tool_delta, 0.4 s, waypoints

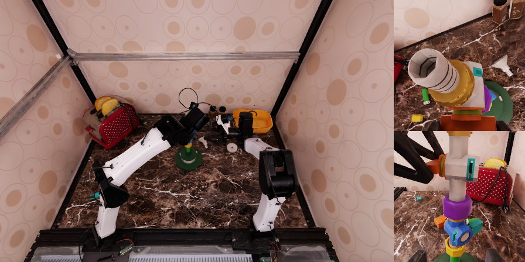R 51 648 531, -100 4 5, 5 0 100, 52. L -43 582 500, -3 66 75, 94 27 -20, 45. Camera 878, 1 77 64, 100 -1 0

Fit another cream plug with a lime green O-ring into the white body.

R502499499500500501501 L495503497507497495514
